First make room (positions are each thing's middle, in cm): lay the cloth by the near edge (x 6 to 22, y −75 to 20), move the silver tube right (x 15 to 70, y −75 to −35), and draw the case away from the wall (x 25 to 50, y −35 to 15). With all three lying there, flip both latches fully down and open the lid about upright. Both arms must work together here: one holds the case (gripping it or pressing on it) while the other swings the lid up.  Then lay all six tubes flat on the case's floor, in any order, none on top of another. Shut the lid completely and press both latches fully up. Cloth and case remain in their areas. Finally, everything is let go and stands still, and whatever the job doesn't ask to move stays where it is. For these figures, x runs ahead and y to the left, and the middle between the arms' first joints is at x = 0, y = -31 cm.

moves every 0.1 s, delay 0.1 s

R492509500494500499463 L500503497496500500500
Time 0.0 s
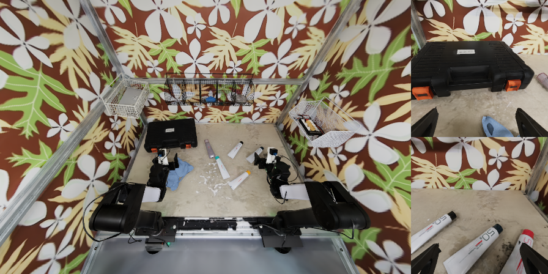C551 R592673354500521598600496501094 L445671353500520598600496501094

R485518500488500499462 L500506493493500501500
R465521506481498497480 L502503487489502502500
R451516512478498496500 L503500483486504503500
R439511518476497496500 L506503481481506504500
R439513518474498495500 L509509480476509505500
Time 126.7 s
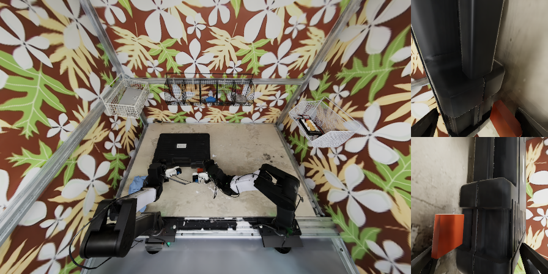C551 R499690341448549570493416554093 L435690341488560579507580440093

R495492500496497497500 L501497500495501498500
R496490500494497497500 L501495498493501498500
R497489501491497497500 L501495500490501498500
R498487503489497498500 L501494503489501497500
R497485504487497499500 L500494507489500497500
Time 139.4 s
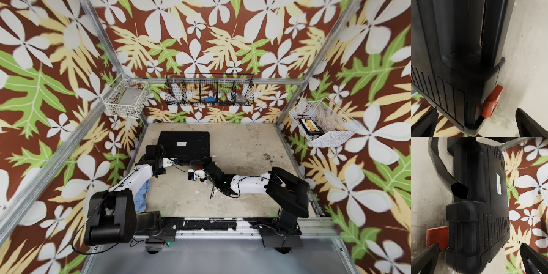C551 R493676339446543572502415552094 L434684347493584554509555417094

R509531480497496489500
R509530480497496489500
R509530480496496489500
R509531479496495489500
R509531479495495489500
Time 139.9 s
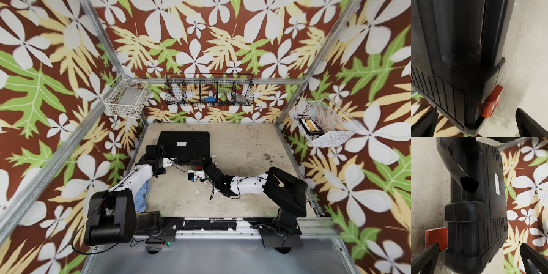C551 R493676339446541574503413550094 L434684347494584554509555417094

R509532479495495488500
R507527483496496490500
R506519489496497492500
R505512494497499495500
R503506497498499497500
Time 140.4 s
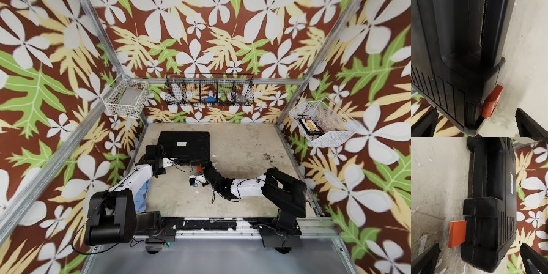C551 R495683335448547571494415553094 L434684347494584554509555417094

R501502498
hold
hold
R499497500
R499497500
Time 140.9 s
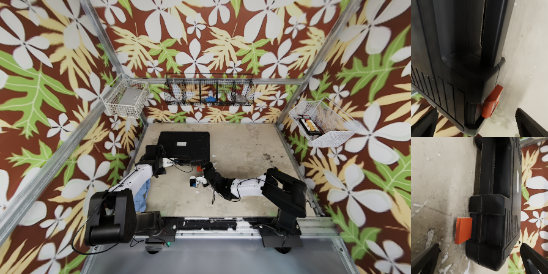C551 R496685334449550570492416554094 L434684347494584554509555417094

R499497500
R499497501
R499497501
R499497501
R499497501
R499497501
R499497501
R499497501
R499498501
R499498501
R499499503
R499500506
R498503510
R498506513
R498508517
R498510518
R497509518
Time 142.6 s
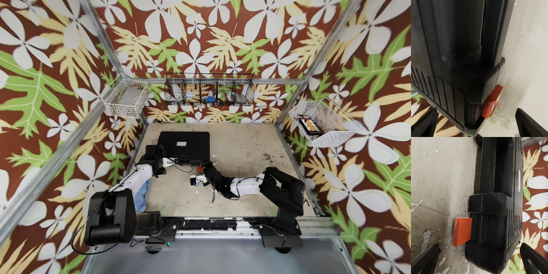C551 R496686336448550569491416554094 L434684347494584554509555417094

R496506518
R496504519
R496502520
R496502516
R497502513
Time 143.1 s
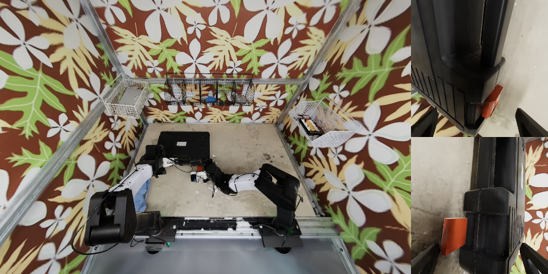C551 R496688342448550570492416554094 L434684347494584554509555417094

R497503508
R498504506
R499503505499500500500
R499501505498500499500
R500499505496500499500
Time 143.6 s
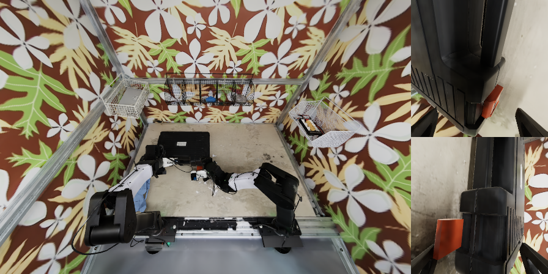C551 R496688343448550569491416554094 L434684347494584554509555417094

R501498505494500498500
R503496507491501497500
R503494508489501498500
R502490510488501499500
R502490510487501500500
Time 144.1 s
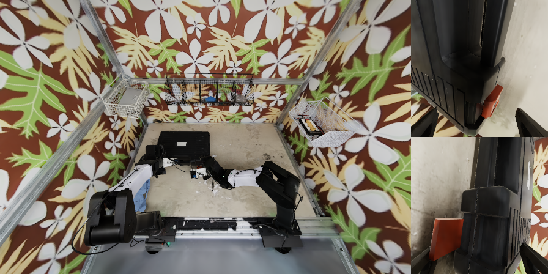C551 R496689345449558564487422561094 L434684347494584554509555417094

R502488512487502501500
R502486515488503501500
R501485517489503501500
R501484519490504502500
R501486521491504502500
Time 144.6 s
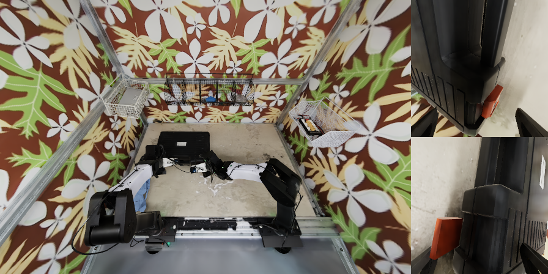C551 R496688347450570552484434574094 L434684347494584554509555417094

R500489522492504502500
R499493521493503502500
R498494521494503502500
R496492522497504503500
R496489523500504504500
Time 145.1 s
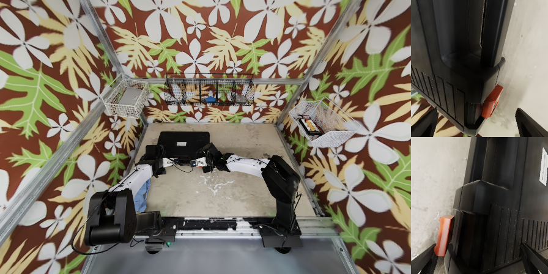C551 R496686350451576543484444581094 L434684347494584554509555417094

R496489522502505504500
R496488521504505505500
R496488521504505505500
R496488521505504505500
R496488521505504505500
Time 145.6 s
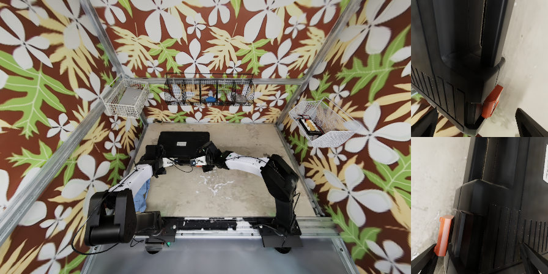C551 R496686351452578540484447583094 L434684347494584554509555417094

R496488521505504505500
R496488520505504504500
R495490516505504504500
R495491512505503503500
R495491512505503504500
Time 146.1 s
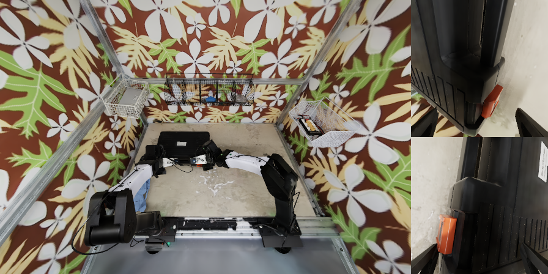C551 R496685353452577541485447583094 L434684347494584554509555417094

R493487504507503504500 L498492493503500500500
R491484496509503505500 L497485486506500501500
R497475476513503506500 L495473476511500501500
R503466458518503507500 L493462471515499502500
R512459449518501506500 L493467476513499501500
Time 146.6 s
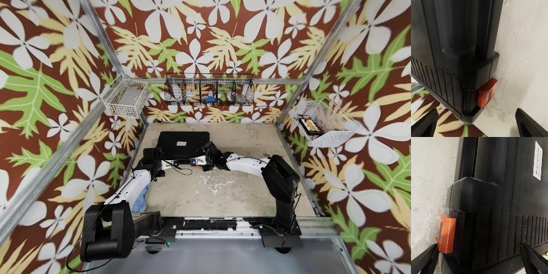C551 R496683351452573548489441580094 L433679342493580560509560421094

R520459451517499503500 L495477482509500501500
R522474467511500500500 L498493490
R523493476506500497500 L499501493
R516508483502499494500 L500501496
R513516484499498493500 L499500497
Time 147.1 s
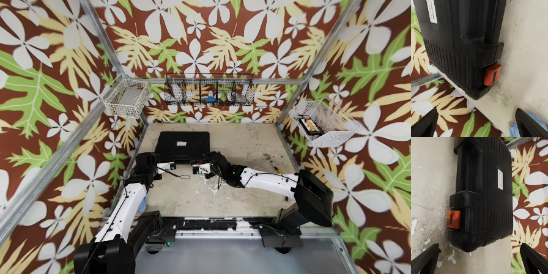C551 R500667338446558562496425567094 L432672337492573568508568427094

R508515485498497493500 L499499498
R507513485498497494500 L499499498
R507514485498497494500 L499498499
R507514485498497494500 L499498499
R506511487498497495500
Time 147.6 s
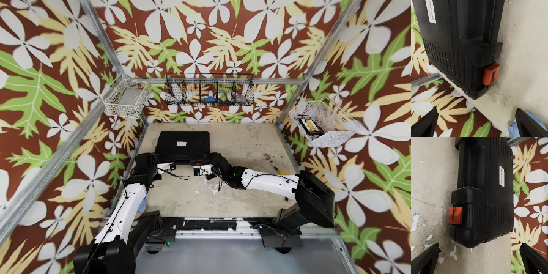C551 R502669337447558562495425566094 L432672337492573568508568427094

R505507492498498496500
R504504496498499497500
R503504497
R502504498
R500503498
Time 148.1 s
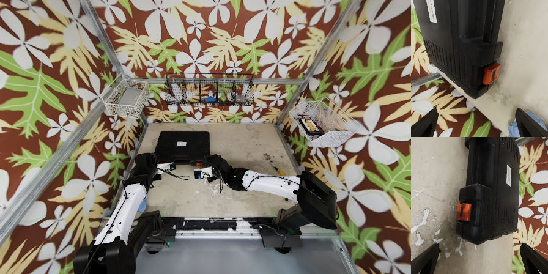C551 R503670335449561560491426567094 L432672336492573568508568427094

hold
hold
hold
hold
hold
